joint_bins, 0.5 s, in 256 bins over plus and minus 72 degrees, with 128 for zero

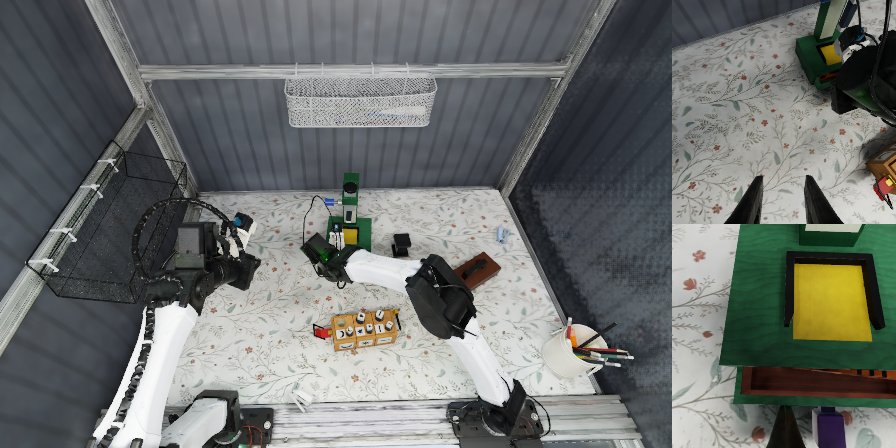R joints 49 135 102 -30 33 45, 427 44 41, 66 -7 -75, -8 -100 2, 0. L joints -3 61 62 -48 15 16, 295 248 244, 65 -30 -70, -42 -91 0, 28. Camera -122 54 880, 63 -1 -77, -2 -100 -1

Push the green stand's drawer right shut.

127 131 130 130 128 126 0 128 128 128 128 128 128 76
